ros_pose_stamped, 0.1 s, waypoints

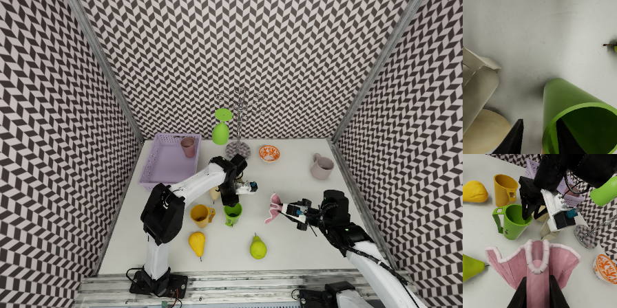R 254 -120 195, 38 81 -44, 88 -18 44, 18. L 314 70 95, -2 -15 -99, -96 -26 6, 37. Camera -69 44 879, 63 5 -77, 9 -100 1
right_pose: {position: {x: 0.2536, y: -0.1196, z: 0.1950}, orientation: {x: -0.577, y: -0.620, z: -0.506, w: 0.162}}
right_gripper: {position: 0.0179}
left_pose: {position: {x: 0.3140, y: 0.0698, z: 0.0948}, orientation: {x: 0.794, y: -0.603, z: 0.037, w: 0.065}}
left_gripper: {position: 0.0371}

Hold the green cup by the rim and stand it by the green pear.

right_pose: {position: {x: 0.2537, y: -0.1198, z: 0.1947}, orientation: {x: -0.577, y: -0.619, z: -0.509, w: 0.159}}
right_gripper: {position: 0.0000}
left_pose: {position: {x: 0.3112, y: 0.0688, z: 0.0907}, orientation: {x: 0.795, y: -0.602, z: 0.034, w: 0.059}}
left_gripper: {position: 0.0361}
